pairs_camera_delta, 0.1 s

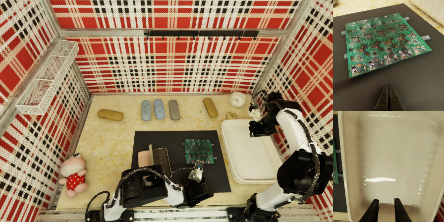R 420 113 848, -3 51 86, 99 -8 9, 20. L 149 307 888, 31 -31 90, 93 30 -21, 3. Camera 895, 1 -64 -77

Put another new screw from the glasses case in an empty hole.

R: position x=+0 y=+0 z=+0 rotation rx=+0.1 ry=-0.1 rz=+0.0 grip=+1 | L: position x=+2 y=-6 z=-7 rotation rx=+0.0 ry=+1.0 rz=-0.6 grip=-3
